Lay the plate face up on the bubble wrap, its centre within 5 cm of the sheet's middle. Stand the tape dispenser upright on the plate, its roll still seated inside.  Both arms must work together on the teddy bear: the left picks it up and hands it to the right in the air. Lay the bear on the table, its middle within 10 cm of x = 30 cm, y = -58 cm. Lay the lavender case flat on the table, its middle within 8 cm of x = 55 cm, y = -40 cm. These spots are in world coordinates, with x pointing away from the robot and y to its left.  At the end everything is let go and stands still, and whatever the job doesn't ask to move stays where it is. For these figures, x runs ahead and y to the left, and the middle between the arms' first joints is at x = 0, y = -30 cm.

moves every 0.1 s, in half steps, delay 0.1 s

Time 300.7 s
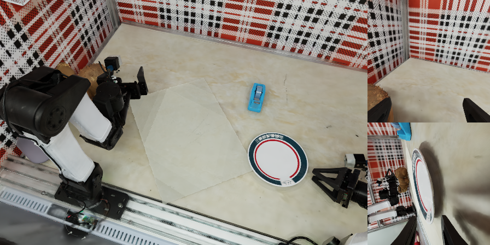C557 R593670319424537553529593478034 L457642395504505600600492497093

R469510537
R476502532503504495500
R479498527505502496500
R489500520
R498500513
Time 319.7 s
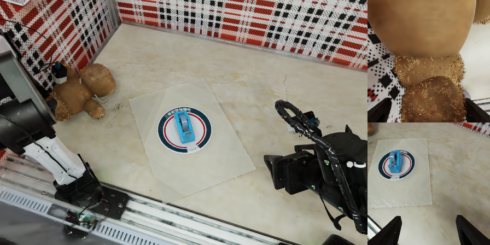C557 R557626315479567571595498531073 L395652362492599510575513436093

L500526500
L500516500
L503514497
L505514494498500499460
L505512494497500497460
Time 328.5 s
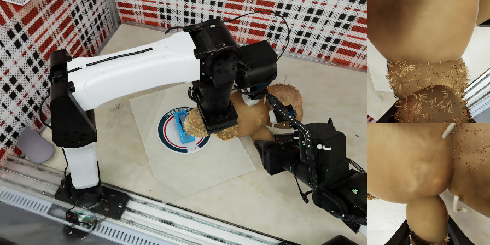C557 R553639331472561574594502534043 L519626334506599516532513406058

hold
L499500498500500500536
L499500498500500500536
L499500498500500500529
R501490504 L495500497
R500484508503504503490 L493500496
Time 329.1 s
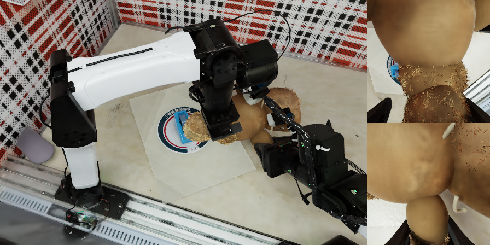C557 R553642329471563572593501536043 L520626335507598517532513406092

R500484508505504503490 L493500498
R500484508503504503490 L493500498
R500484508503504503490 L490472495501498491500
R498484507503504503490 L486446494505498482500
R498484507505502503490 L459408502513486467500
R500486506 L434380510518474455500
R525494507504508501490 L392414537517450461500
R549498510506516500490 L362468563511432476500
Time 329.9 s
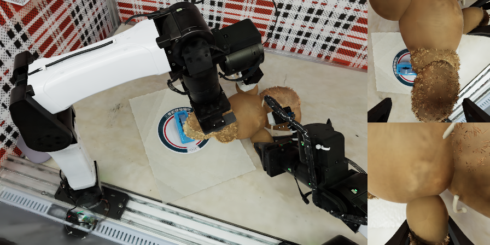C557 R553641330471563572593501536042 L514612334522595522539512409092

R590504514511528501490 L349522588505418490500
R619514514512536498490 L355540592503416495500
R639526510511540497490 L361538584505418494500
R641532511511540497490 L360530576506418492500
R638530514515538495490 L360528563508420491500
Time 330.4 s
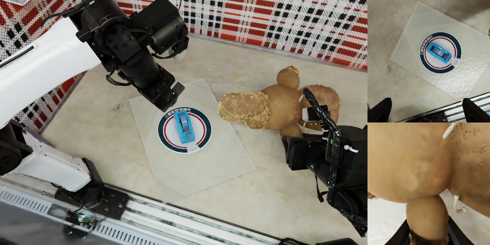C557 R576641334493558581600500508042 L484614348514593534579510439092

R633526518519534494490 L360530555508420491500
R606542518519522492490 L363534544508420491500
R581560519519512492490 L363536538508420491500
R546580515513500494490 L366538526506422494500
R526582511511494495490 L368540519506422494500
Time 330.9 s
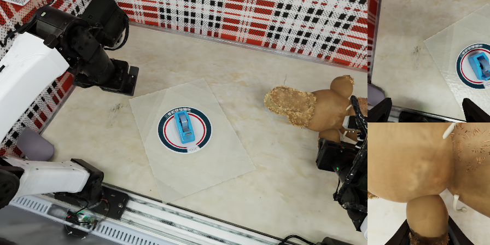C557 R602652335517554582598499480042 L455620357497592539599507490092

R511562509513492494490 L371542510506424494500
R508546506513492494490 L370542504508422493500
R501532502511492495490 L379540499508428493500
R495530497507492496490 L389536498506434494500
R492518494505494496490 L418530500505450494500
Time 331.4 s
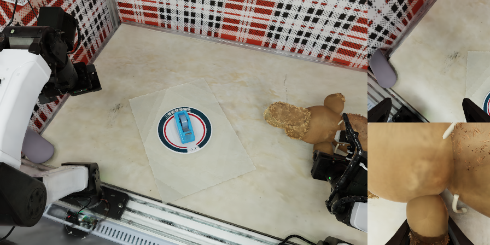C557 R606668335517557581598500480042 L428628357480592534591504542092

R489510493504494499490 L439526500503462497500
R491502492504494499490 L467522502501480498500
R491506490504494499490 L482518503501488498500
R490510488 L493514504502494499500
R490512486 L495514504
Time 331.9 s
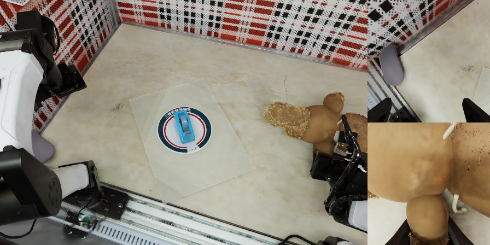C557 R606668336517554583598499481042 L419630357475592531581502558092

R490512486 L494514502
R493508492 L494514500
R497502497 L494508500
L496504501
hold
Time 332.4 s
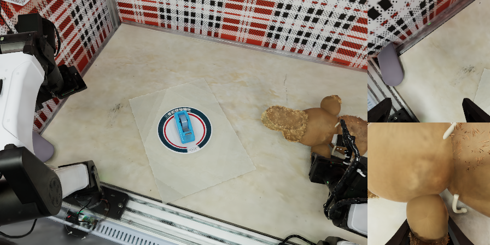C557 R605669335515554583599499483042 L419632357475592531580502559092

hold
hold
hold
hold
R500502500498500501535 L477508494505496503500
R500502500498500501535 L458518492511490507500
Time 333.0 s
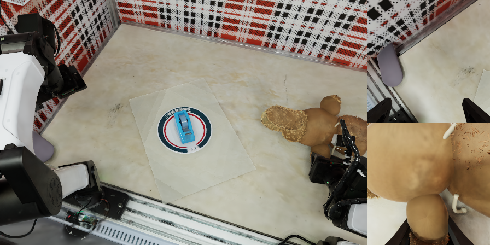C557 R605669335514554583599499483043 L418632357475592531580502560092

R500502500498500501530 L424536477516482512500
R499506496 L405542470522480516500
R494510479487500504500 L393552466522478518500
R487510464480500508500 L392554468522482518500
R486488454478500509500 L408554478517492516500
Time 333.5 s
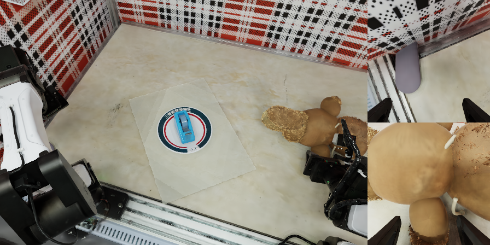C557 R605667334515553584599499483075 L402644347463588529564501577092

R484476446474500510500 L418550483515498514500
R485446452476500509500 L442536495510504512500
R484428455478500509500 L457530496506506506500
R486424462478500509500 L475510508506510506500
R490428467480500508500 L485500513506510505500
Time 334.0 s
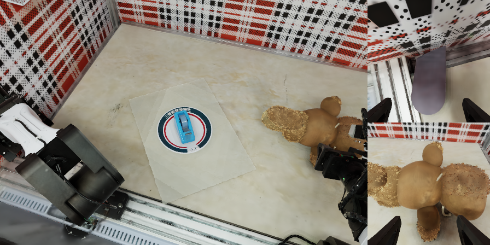C557 R604647331516549586598498483075 L389656339458586527554500584092

R492450475481500508500 L493492517506510505500
R494466481485500507500 L496492514503508503500
R493494483485498507500 L497494511503508503500
R494508487487498506500 L497494511503508503500
R495512491489500505500 L499496509502506501500
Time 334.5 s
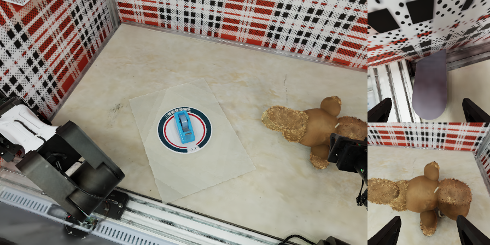C557 R604634329516550585598498483075 L388656340457585529556500583092

R496510493490500503500 L500496506
R496506495492500502500
R498504494494500502500
R499500496
hold
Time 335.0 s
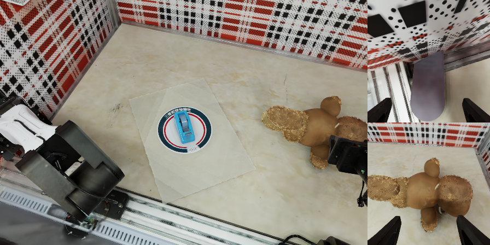C557 R604634328515553583598499483075 L388656340457585531558499581092

hold
hold
hold
hold
hold
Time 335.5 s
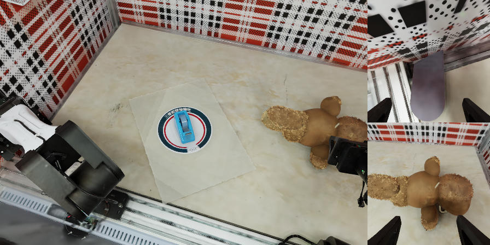C557 R604635328515554583599499483075 L388656340457585531558499581092

L495514506504502505500
L490530509505506509500
L494560506504508507500
L501582502503508503500
L499578498501504502500
L496562501
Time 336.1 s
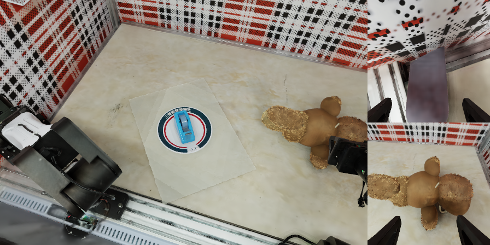C557 R604635328515554583599499483075 L388665341458585533560499580092

L496546501503500503500
L501542498501500502500
L503530497
L503520497
L501510498
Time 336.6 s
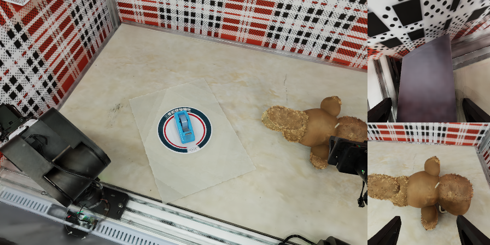C557 R604635328515554583599499483075 L388673340458585533561499579092

L503510497
L506512494499500498492
L508514493499500498492
L508512493499500498484
L505508494499500498484
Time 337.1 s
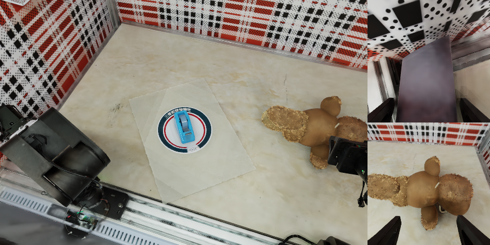C557 R604635328515554583599499483075 L388674340457584533561499579082

L499502498500500500484
L500500500500500500484
L500500500500500500492
L500500500500500500492
L500500500500500500492
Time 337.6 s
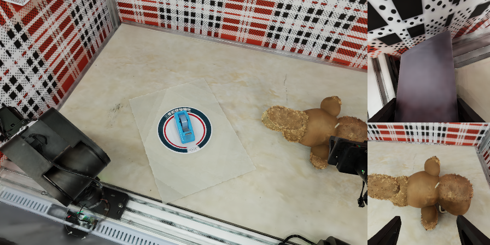C557 R604635328515554583599499483075 L389675340458585533561499580074

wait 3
L516480491496498495490
L532462480490494488490
L552422484491488490490
L561390494492482494490
L586388509496480499490
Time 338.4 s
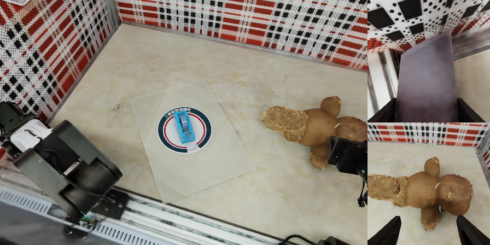C557 R604634328515554583599499483075 L393667340459585532560499580074

L605404508496474499490
L619428508495478497490
L615432507496476499490
L620434518497488503490
L631438531500502506490
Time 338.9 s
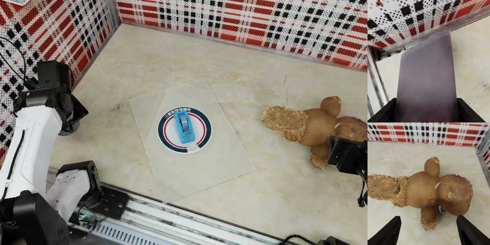C557 R604634328515554583599499483075 L419648351463585538568497574074

L644452540502524508490
L651460548504540507490
L651470550506554506490
L651472556510562505490
L657476561510570505490
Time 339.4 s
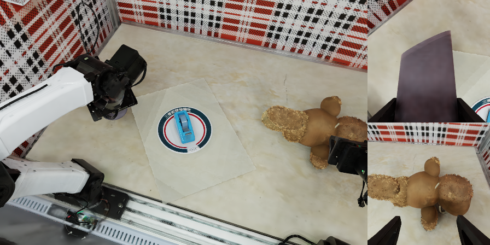C557 R604634328515554583599499483075 L453644361477586545589500547074

L666476564509576503490
L680480569509580501490
L690484568508582500490
L696492566508582500490
L701498562508582498490
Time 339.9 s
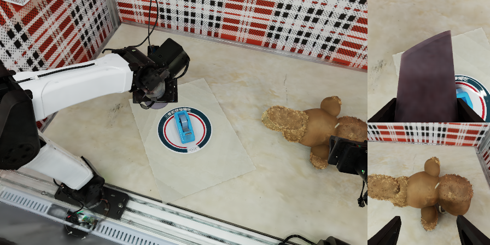C557 R604634328515554583599499483075 L486645372499586551600501500074

L702506560508580498490
L702510558506578498490
L700514554506576498490
L699518550504574499490
L696520545502574499490
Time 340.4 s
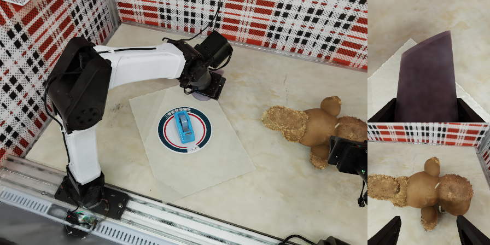C557 R604634328515554583599499483075 L523651384523586545589500454074

L693524542500572500490
L672528537502564499490
L650534532502554499490
L602552519501536502490
L569566513501522502490
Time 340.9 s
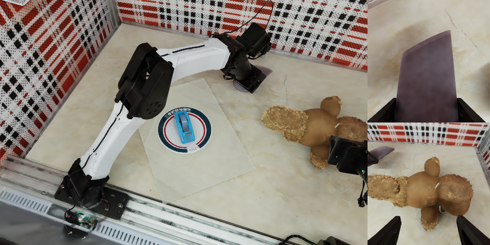C557 R604634328515554583599499483075 L558658397542584536566499425074

L535572498499512504490
L524566497499506502490
L522548496
L519538494501504498490
L514528492
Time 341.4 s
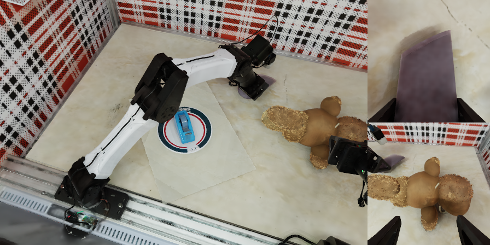C557 R604634328515554583599499483075 L562670399542585532561500421074

L514520490
L512514492500502500520
L512514490501502502520
L512514490499502502514
L509514489
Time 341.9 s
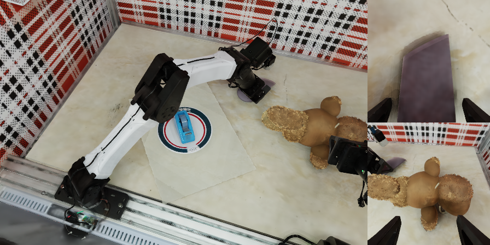C557 R604634328515554583599499483075 L563672399543584532561499421092

L510512491
L505506494
hold
L496496501
L496498501
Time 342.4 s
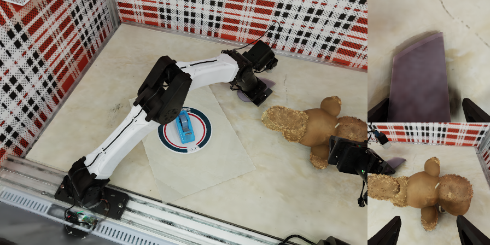C557 R604634328515554583599499483075 L565673398543585531560499420092

L496500499
hold
hold
hold
L493480496
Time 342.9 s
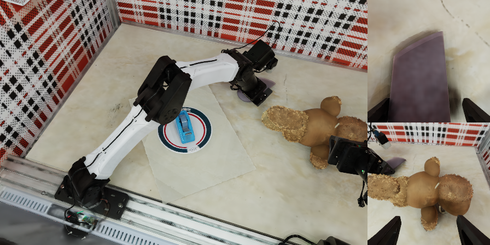C557 R604634328515554583599499483075 L564673397542585531560499420092

L487460491497500503500
L481426487
L478388484
L475364480503500495500
L468350476506500492500
L473358481508500491500
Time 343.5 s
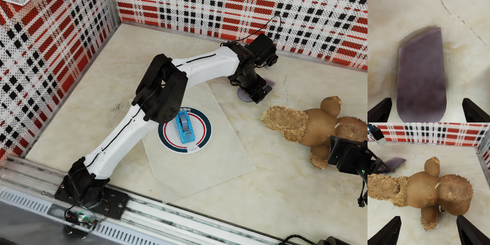C557 R604634328515554583599499483075 L561665395539588528560499420092

L476386482506500492500
L481436487
L486468490
L489476493
L489476493
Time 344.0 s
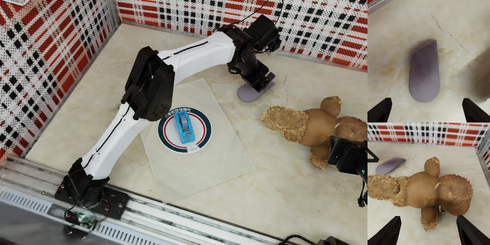C557 R604634328515554583599499483075 L559652393542585531560499420092

L493474496
L493472496
L495470497
L497472497
L499482498
